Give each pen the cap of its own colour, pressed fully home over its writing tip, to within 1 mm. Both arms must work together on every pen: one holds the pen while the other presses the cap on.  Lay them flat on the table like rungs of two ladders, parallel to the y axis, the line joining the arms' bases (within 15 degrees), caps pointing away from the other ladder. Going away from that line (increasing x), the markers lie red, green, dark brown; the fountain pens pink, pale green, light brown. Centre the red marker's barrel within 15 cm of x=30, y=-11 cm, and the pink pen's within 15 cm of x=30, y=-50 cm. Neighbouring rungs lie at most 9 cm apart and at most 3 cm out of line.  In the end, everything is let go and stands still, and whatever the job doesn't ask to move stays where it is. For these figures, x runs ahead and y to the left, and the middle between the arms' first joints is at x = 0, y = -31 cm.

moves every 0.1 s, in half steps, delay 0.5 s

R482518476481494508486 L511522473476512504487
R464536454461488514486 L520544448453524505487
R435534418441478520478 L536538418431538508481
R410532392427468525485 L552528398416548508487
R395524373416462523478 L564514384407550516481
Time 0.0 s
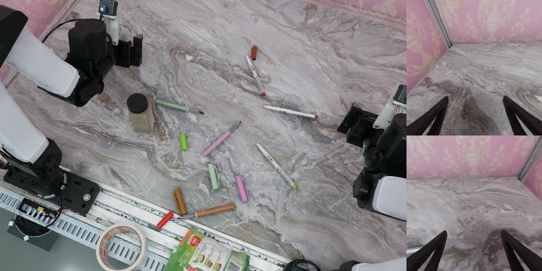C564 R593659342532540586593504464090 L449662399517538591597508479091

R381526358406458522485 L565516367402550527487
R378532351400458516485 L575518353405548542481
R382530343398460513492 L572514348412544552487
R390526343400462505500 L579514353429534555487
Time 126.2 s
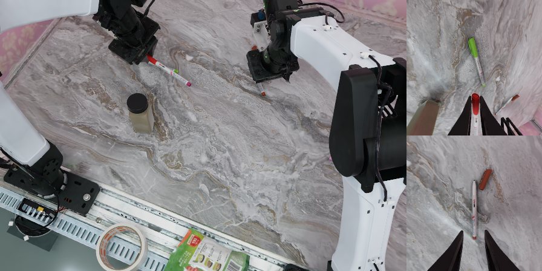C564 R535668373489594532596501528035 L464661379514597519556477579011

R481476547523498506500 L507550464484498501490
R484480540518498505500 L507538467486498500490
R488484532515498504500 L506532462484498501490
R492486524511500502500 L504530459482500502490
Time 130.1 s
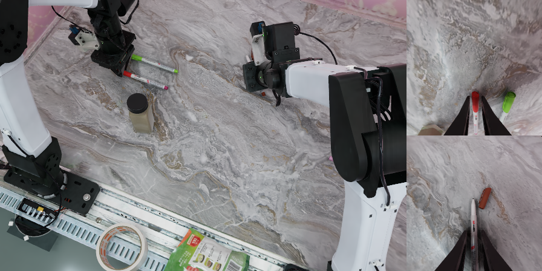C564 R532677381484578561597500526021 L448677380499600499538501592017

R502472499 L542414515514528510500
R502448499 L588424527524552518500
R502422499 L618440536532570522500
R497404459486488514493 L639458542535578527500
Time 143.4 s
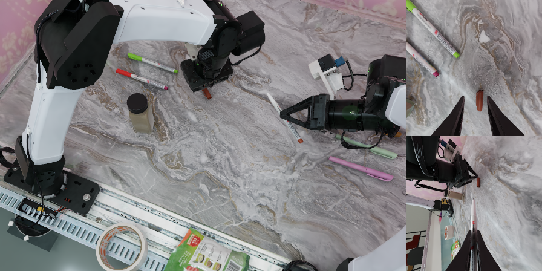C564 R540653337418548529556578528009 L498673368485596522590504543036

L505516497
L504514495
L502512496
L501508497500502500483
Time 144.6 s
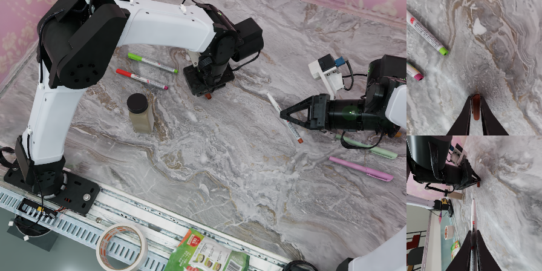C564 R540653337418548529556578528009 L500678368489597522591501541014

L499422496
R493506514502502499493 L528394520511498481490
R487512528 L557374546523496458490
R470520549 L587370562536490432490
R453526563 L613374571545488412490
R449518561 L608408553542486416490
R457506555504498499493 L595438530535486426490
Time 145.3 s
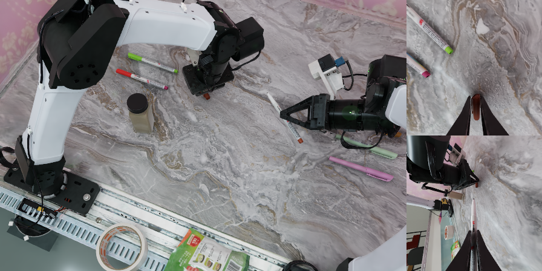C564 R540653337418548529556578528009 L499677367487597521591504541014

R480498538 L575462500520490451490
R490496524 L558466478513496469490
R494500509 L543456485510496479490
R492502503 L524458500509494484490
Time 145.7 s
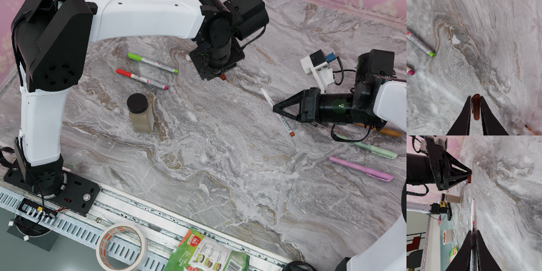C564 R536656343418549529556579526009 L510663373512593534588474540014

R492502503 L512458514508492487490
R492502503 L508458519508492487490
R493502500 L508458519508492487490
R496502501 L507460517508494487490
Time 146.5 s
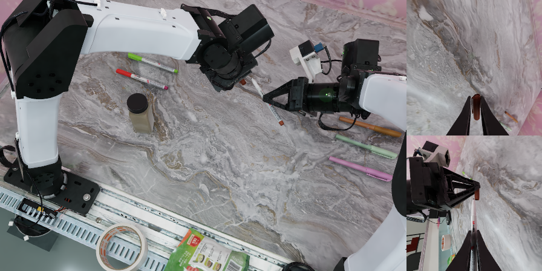C564 R533656349418548530556578528009 L520663368529587541580455539014

hold
hold
hold
R498500501 L506500501
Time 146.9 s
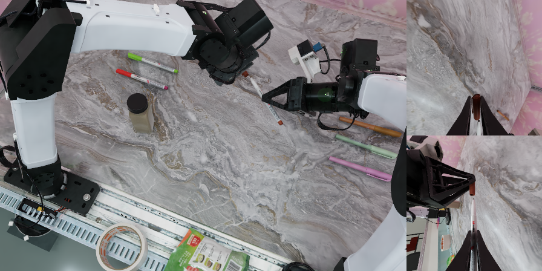C564 R533657349418548530556578528009 L520658370531584545577450540014

R496500505 L508500502
R494500509 L506502501
R495498513 L502508499
R497496514 L498514497
R501494512 L498514497
R502494506 L498514497
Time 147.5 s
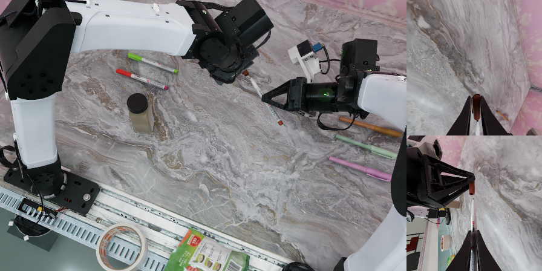C564 R532657349418548530556578528009 L521657371532583545576449540014

R502494506 L498514497
R502494506 L498514497
R502494506 L499514498
R501494504 L498512497
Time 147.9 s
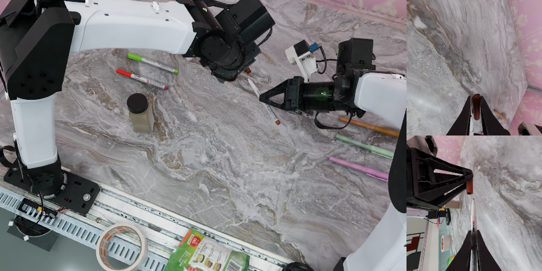C564 R531657350418549529556578528009 L522656371533583546576448539014

R501494504 L499510496
R501494504 L501506494
R501496504 L502502496
L503500498
L503500498
L504500495
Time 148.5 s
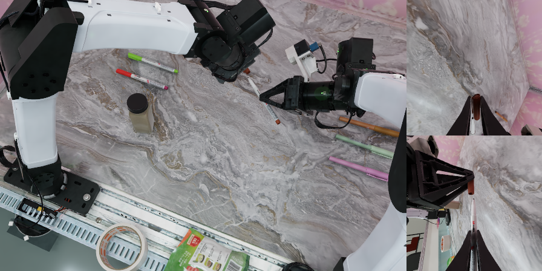C564 R532657350418549529556578527009 L521657372531583546576449540014

L503500498
hold
hold
hold
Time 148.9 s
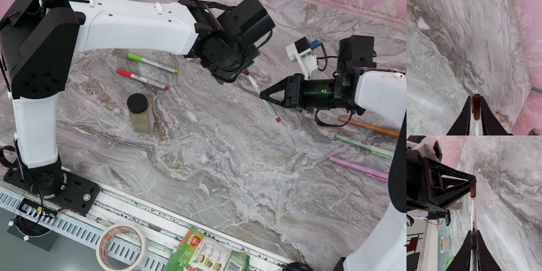C564 R532657351418548530556578528009 L521658372530584545577450540014

hold
hold
hold
hold
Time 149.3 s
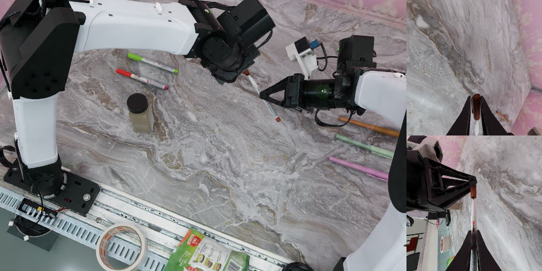C564 R532657351418548530556578528009 L521658371531584545577450540014

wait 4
R497502499
R497502502
R494502509
R492502513
R492502513
R492500510
R494500506
R496500505
R496500505
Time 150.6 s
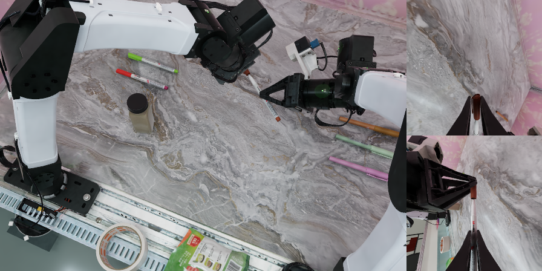C564 R531657352418548530556578529009 L521658371531584545577450540014

R496500505
R497500502
hold
hold
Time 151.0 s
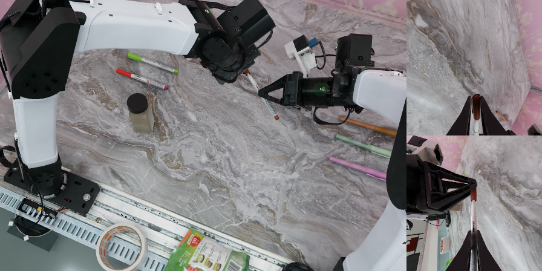C564 R531657352418548530556578529009 L521658371531584545577450540014

hold
R497500502 L501498497
R496500505 L503498493
R495498511502500499493 L509500484497502499490
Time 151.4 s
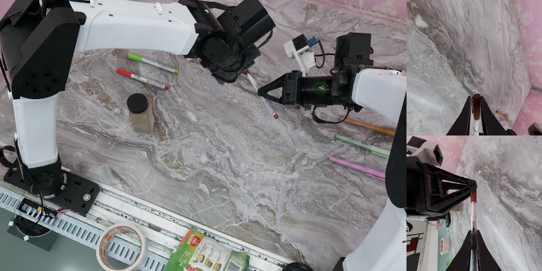C564 R531657353418548530556578529009 L521658371531584545577450540014

R494494516 L513500477496504498490
R493490522507500500493 L521502464493506497490
R493486529512500499493 L528502452489508495490
R495480532514500500493 L533502444487510492490
R494476538519500499493 L538502438484514491490
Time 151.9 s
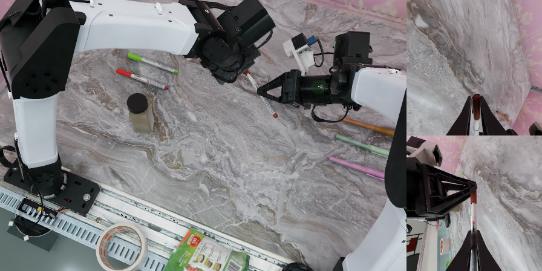C564 R530657354418549530556578529009 L521658371531584544577450540014

R495470542522500500493 L546502428481516489490
R495466547525500498493 L552504417478520488490
R496462551528500498493 L559504405476524485490
R498456554532500498493 L564504394473528485490
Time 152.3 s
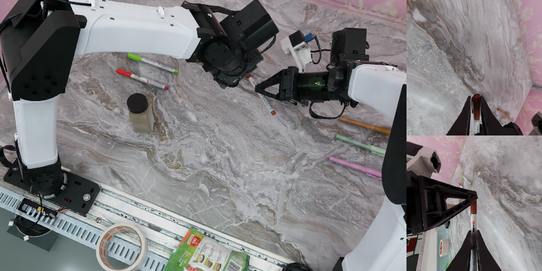C564 R529657355418549530557577529009 L522658369531584544578451539014

R498456554533502499493 L566504393473528485490
R496456555535502498493 L566504393473528485490
R497466543526502499493 L552502419479522487490
R500476532519502499493 L539502443484516491490
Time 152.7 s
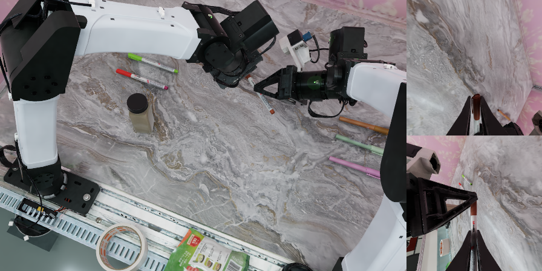C564 R529657356418549529557577529009 L522658369531584545578451539014

R500482524514502500493 L531500457487512492490
R501488519510502501493 L523500470491508494490
R501492512507502500493 L517498482494506494490
R503496508506502501493 L511498491497502495490
R502498503503502501493 L507496496498500497490
R503500501501502502493 L503496501499500498490
R502502499 L501496504499498498490
R503502498498502501493 L502496506
R504504495 L498496508502498499490
R503506493497502502493 L496494512503496501490
R502508489494502502493 L494494516504496499490
R502508489494502502493 L492494517504494499490
R502508489494502502493 L492494517504494499490
R504508488494502502493 L492494517504494499490
R502508489494502502493 L492494517504494499490
R502508489494502502493 L492494517504494499490
R502508489494502502493 L494494516504494499490
R503506491 L494492516504494499490
R504506492 L494492516504494499490
R504504492 L496492515504494499490
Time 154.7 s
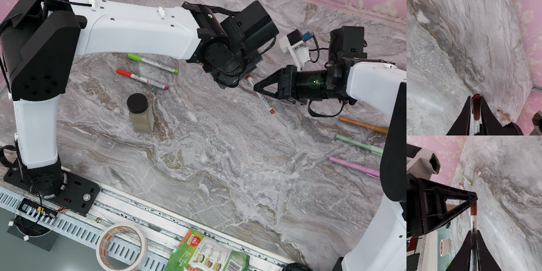C564 R529657356418549529556578528009 L522658369530584545577451540014

R502504492 L496492515504494499490
R499502498499500498493 L501496502502498499490
R497498507502500499493 L508500487497502499490
R499498506500500500517 L504500492
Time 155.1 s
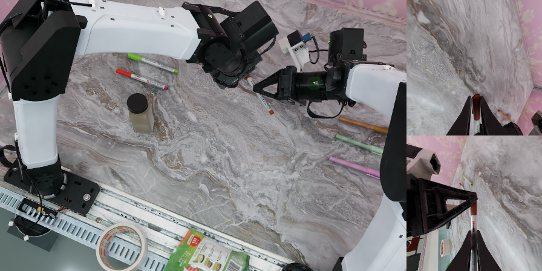C564 R528657356417548529555578528009 L522659369530584545578451539014

R502500506500500500517 L502500496500500500490
R504496507500500500524 L504500495
R507488517507500500511 L510504476497508502490
R524468532512498499506 L515508461492514503490
R537450545514498500500 L517510457489516502490
R571438549519498499538 L495514465486512507490
R597436536519496499538 L472518476483508511490
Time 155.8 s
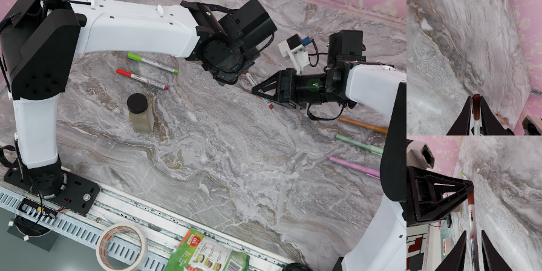C564 R528658354418550527556580523027 L520658372528583549575449542014

R587456511516494502520 L425524500479494519490
R563474494513492505500 L391526520475484524490
R524486489513490505500 L356528541470472530490
R504484502516490506500 L344528544467466530490
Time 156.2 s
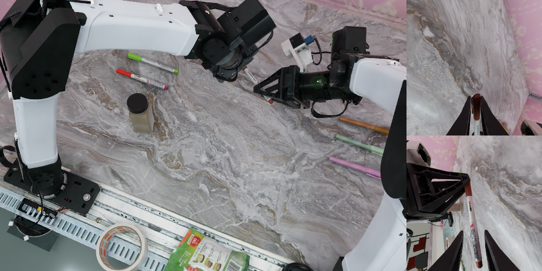C564 R531656355418551526556580520044 L520657374527582551574449543014

R495482513518492505500 L345528539462466530490
R498480518518494505500 L355524539460464527490
R497482521518494505500 L363528539459462525490
R498482523518494505500 L360542536453462527490
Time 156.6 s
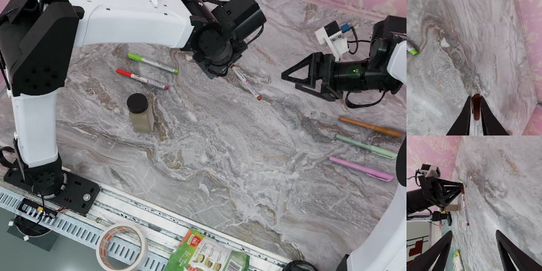C564 R547652356420552529558579519072 L510660379517586548575457551014

R500482522517496503500 L362550535451460523490
R501484519514498503500 L369550538451460521490
R501488512510498501500 L411556521460470512490
R501492509507500500500 L450564500468482507490
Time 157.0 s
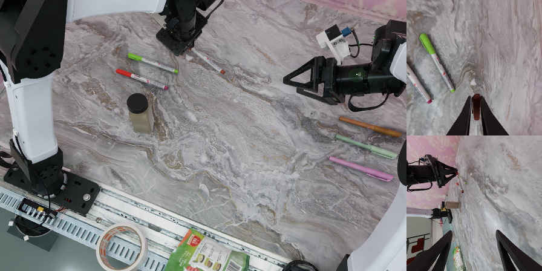C564 R547652354419552527558579520072 L485661393495592540564472572014

R502496506 L484562472473494503490
L507554467478500500490
L510540469482502498490
L512534471483502497490
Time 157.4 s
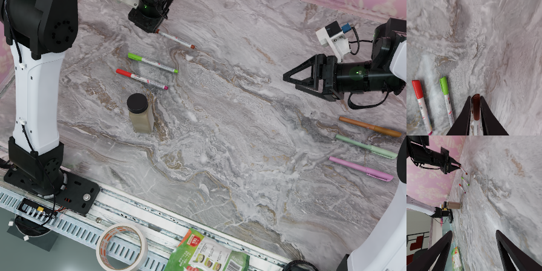C564 R546650356417549528555579525072 L462666408477595523544489589014

L510530469483502497490
L509528467484502498490
L508526466484502498490
L508526466483504500490
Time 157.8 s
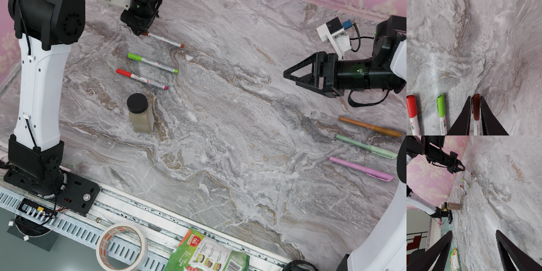C564 R546649357417548529555578528072 L456673410473595516538496592014

L507526464483504500490
L507522467483504500490
L503518472486502500490
L500508483490502499490
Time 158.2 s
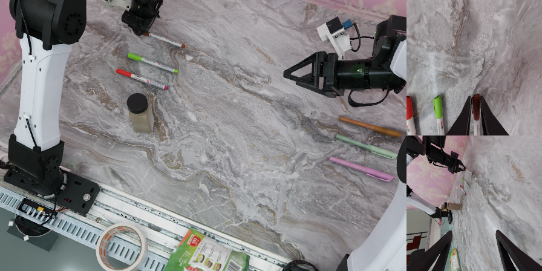C564 R546649357417548529555579528072 L457674411474595516538495592014

L499502491
hold
hold
hold
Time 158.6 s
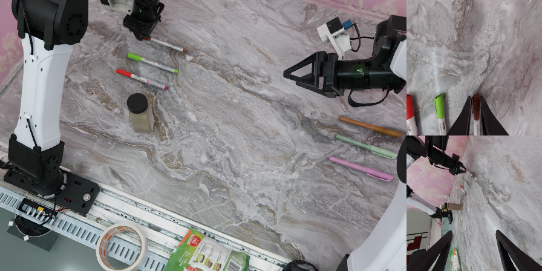C564 R546649357417548529555579527072 L458676408474596512538499592014

hold
L499498503503500501514
L499500503503500501511
L499498503503500501521
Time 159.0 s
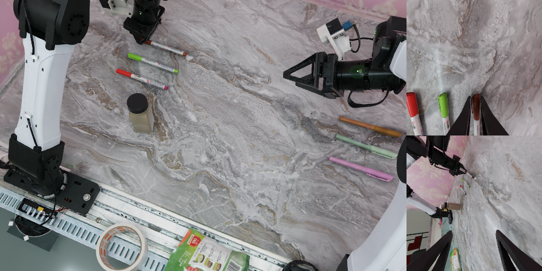C564 R546650357417548529555579527073 L458677406475596509538502592014

L501494504503500501512
L502474506503500501507
L502454506
L502426506
L503404508
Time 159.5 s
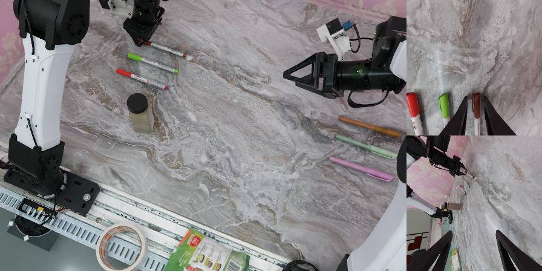C564 R546650357417548529555579527073 L458677406474596508538503592027

L501398504504500499528
L497400499504500499528
L495424496503500501514
L495442496
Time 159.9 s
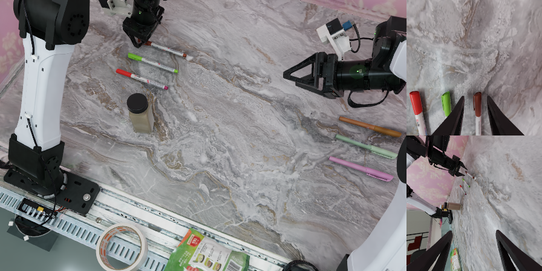C564 R546650357417548529555579527073 L458676405474596507538503592036

L496458498
L498464501506500498500
L501464504508500497500
L500464507508500497500
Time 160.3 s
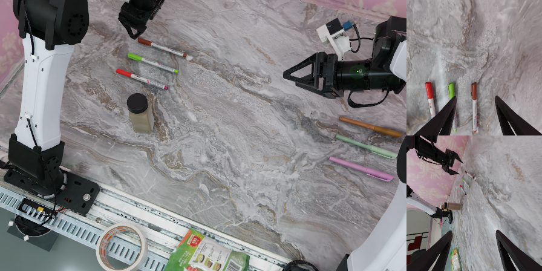C564 R546650357417548529555579527073 L458666407474596507538503592063

L502466506508500497500
L500474507508500497500
L499488503
hold
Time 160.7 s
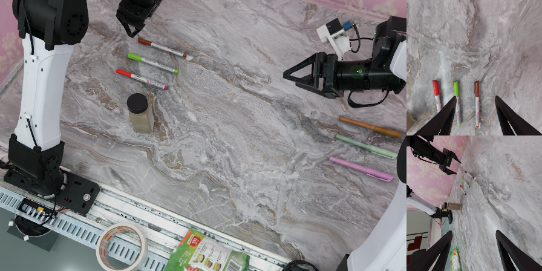C564 R546650357417548529555579527073 L458664406473596505538505592063

L498508501
L498508501
L498508501
L498508501
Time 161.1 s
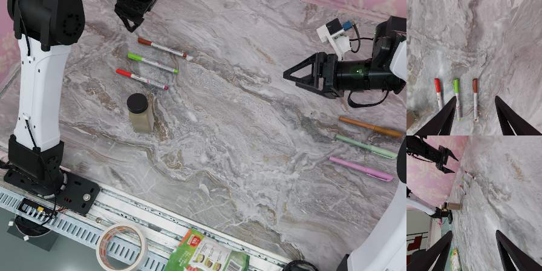C564 R546650357417548529555579527073 L458659406475596509538501592063

L498508501
L498508501
L499508498
L499508498
L499506498
L500504500
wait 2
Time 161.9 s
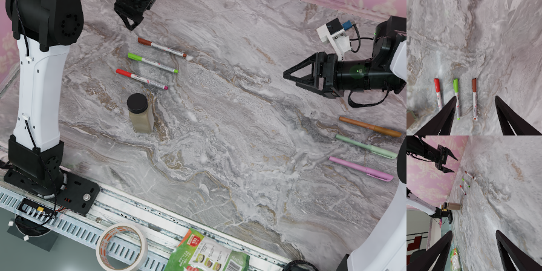C564 R546650357417548529555579527073 L458659407475596510538500592063

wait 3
L504496488502498499500
L509488474503496498500
L516490431504494495500
L527480397511494491500
L531480373511494488500
L536486374513492487500
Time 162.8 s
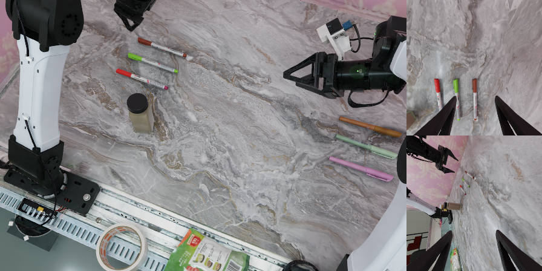C564 R546650357417548529555579527073 L458659407475596510538501592063

L529498403507492488500
L520506426502494492500
L516500463502492492500
L510494483503492491500
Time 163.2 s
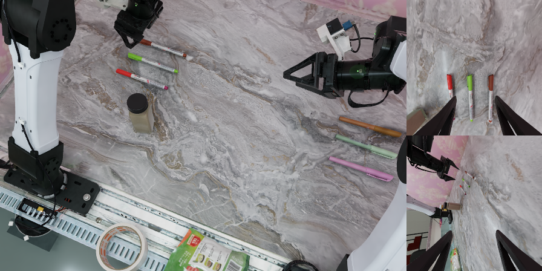C564 R546650357417548529555579527073 L459662393472596506539506592063

L511486495505492489500
L508486497503494491500
L507486496502494492500
L506486494502496492500
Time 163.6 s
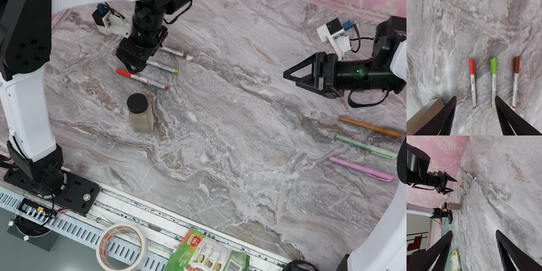C564 R546650357417548529555579527073 L462663376472596508541504591063

L506488494502496492500
L504492495
L503498498
hold
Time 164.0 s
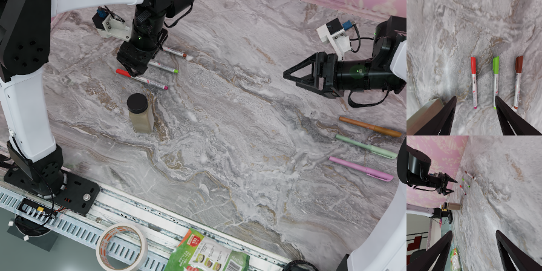C564 R546650357417548529555579527073 L462663376473596508540503592063

hold
hold
hold
hold
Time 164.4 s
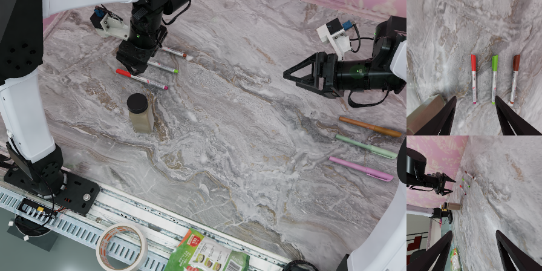C564 R546650357417548529555579527073 L463661375477597509538500592063

hold
hold
hold
hold
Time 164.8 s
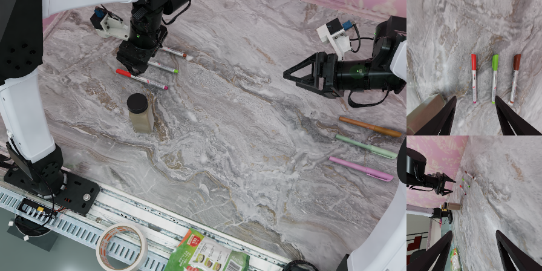C564 R546650357417548529555579527073 L463661375477597509538501592063

hold
hold
hold
hold
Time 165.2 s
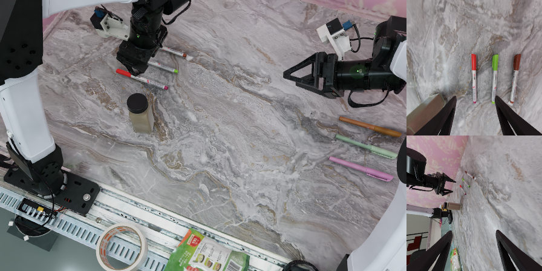C564 R546650357417548529555579527073 L463661375477597509538501592063

hold
hold
hold
hold
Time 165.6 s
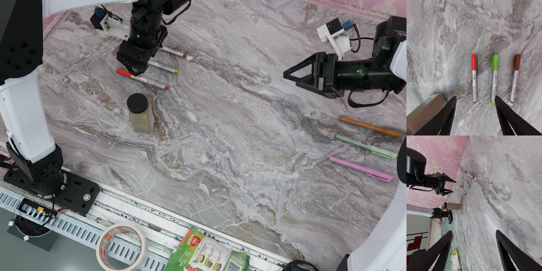C564 R546650357417548529555579527073 L463661375477597509538501592063

done
